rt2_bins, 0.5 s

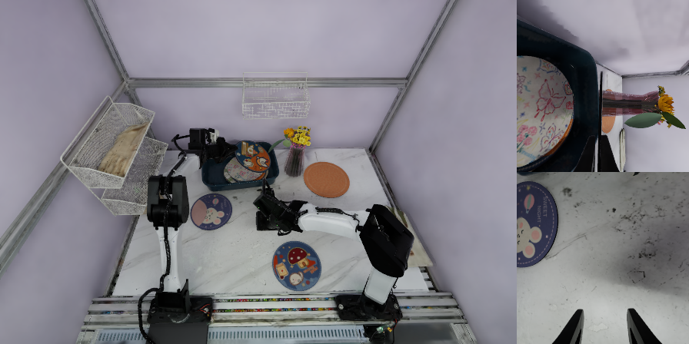R 278 33 82, 39 31 -87, 14 -95 -28, 39. L 580 147 176, 51 -77 -38, -1 -45 89, 3. Camera -131 58 877, 64 -1 -77, -2 -100 0

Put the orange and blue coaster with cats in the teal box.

0 128 128 128 128 128 128 149 127 128 98 129 128 129 215
